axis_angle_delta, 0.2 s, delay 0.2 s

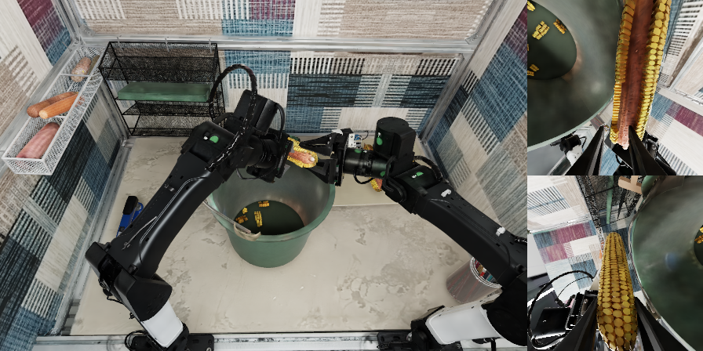R 331 -15 352, 34 92 -17, -25 -8 -96, 47. L 319 29 355, 48 -55 -68, 64 -31 70, 30. Camera -147 94 885, 62 -2 -79, -2 -100 1

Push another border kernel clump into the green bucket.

right position: -1.0 0.6 0.0; rotation: -0.08 -0.01 1.00 2.7; gripper: 0.3
left position: -2.8 1.4 1.5; rotation: -0.70 -0.71 0.00 14.8; gripper: 0.9
